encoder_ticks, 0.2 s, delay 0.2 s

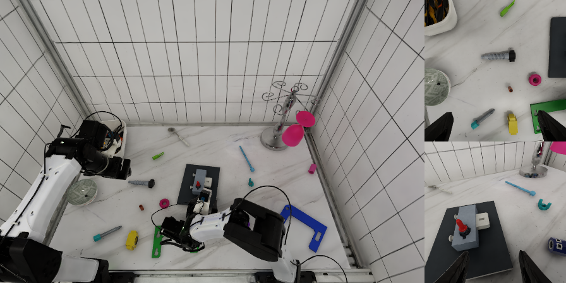R joints 69 114 62 -32 71 88, 266 -40 81, 90 -29 -32, -32 -94 -7, 60. L joints -6 81 84 -73 0 1, 304 274 231, 34 -4 -94, -13 -99 -1, 94. Camera -126 -65 893, 65 0 -76, 0 -100 -1
2838,3351,2748,1685,2852,3051,60,1981,2972,2998,1222,2052,2061,94

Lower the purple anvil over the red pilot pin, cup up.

2847,3237,2700,1428,2689,3246,61,1981,2972,2998,1222,2052,2061,94
